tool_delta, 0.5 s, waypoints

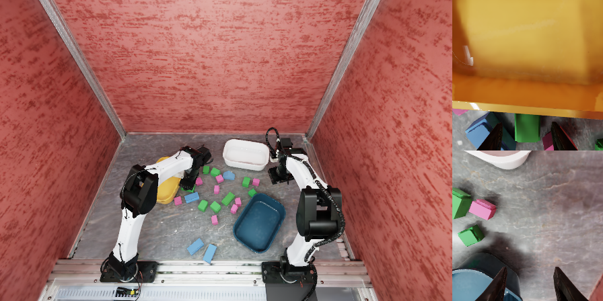R 244 791 467, 5 98 17, 97 -9 23, 50. L -187 855 481, -29 95 7, 21 -1 98, 51. Camera 906, 0 78 63, 100 0 0

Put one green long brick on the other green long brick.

R500500501500500500499 L492500525500500501499
